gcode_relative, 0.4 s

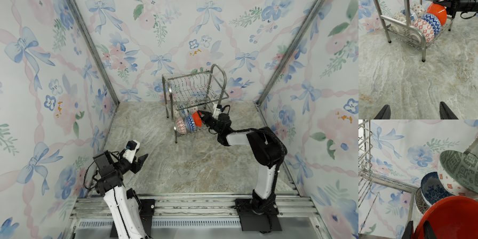R 487 -45 182, 78 62 -6, 20 -35 -91, 12. L 203 265 207, 76 -51 -40, -56 -83 0, 55. Camera -125 87 877, 63 -1 -78, -1 -100 1

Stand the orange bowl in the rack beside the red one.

T1 G91 G1 X0.2 Y1.8 Z-14.9 A1.5 B0.0 C-0.3 S0.0
T2 G91 G1 X0.0 Y0.0 Z0.0 A0.0 B0.0 C0.0 S55.7
